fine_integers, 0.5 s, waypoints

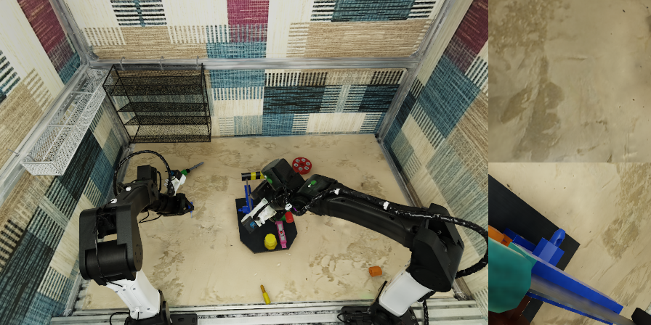R 296 18 170, 41 46 -79, 53 58 62, 59. L 346 250 73, 29 -56 -77, -26 -82 50, 14. Camera -147 70 872, 65 -2 -76, -4 -100 -1
29623,1798,17048,9948,25862,8965,5856,34636,24989,7302,25108,-2259,4807,1403

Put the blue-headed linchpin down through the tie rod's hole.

29144,1489,17596,9939,25670,9010,5940,36815,17656,10056,21372,-7946,8360,31
